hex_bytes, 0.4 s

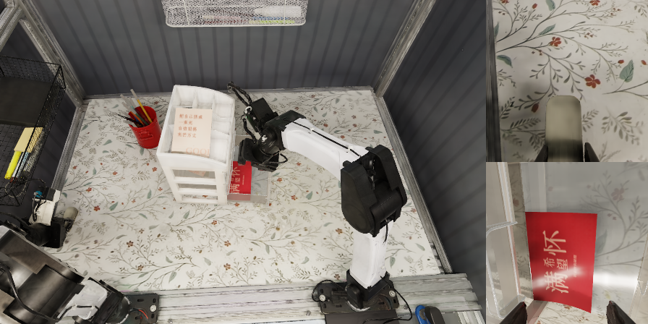R 24 754 461, -32 94 14, 94 33 -7, 58. L -492 784 291, 7 78 62, 99 2 -13, 28. Camera 851, 0 85 53, 100 0 0

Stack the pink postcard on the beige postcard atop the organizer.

76A8759AA7C97587FD6788A39748CE7459EE6D6FFF
